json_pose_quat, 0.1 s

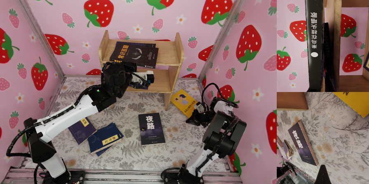R 296 -367 96, 18 56 -80, -25 -76 -59, 0. L 400 -42 451, 94 -33 -2, -2 2 -100, 11. Camera -120 -62 872, 64 0 -77, 1 -100 1
{"right": {"position": [0.296, -0.367, 0.096], "rotation": [0.308, -0.938, 0.150, -0.048], "gripper": 0.000}, "left": {"position": [0.400, -0.042, 0.451], "rotation": [0.410, -0.410, 0.585, -0.566], "gripper": 0.011}}

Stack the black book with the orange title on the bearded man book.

{"right": {"rotation": [0.309, -0.938, 0.150, -0.049]}, "left": {"position": [0.404, -0.035, 0.445], "rotation": [0.416, -0.420, 0.577, -0.564], "gripper": 0.032}}
